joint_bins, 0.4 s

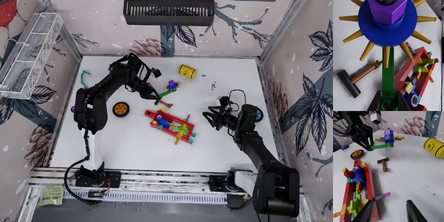R joints -3 67 23 14 -52 -12, 294 -190 140, 58 75 -30, 73 -65 -21, 45. L joints -17 124 102 -59 50 35, 385 51 107, -13 -74 -66, -79 -33 52, 20. Camera -100 -22 908, 45 3 -89, 4 -100 -1

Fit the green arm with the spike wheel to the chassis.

128 128 128 128 128 128 126 104 131 126 134 128 127 0
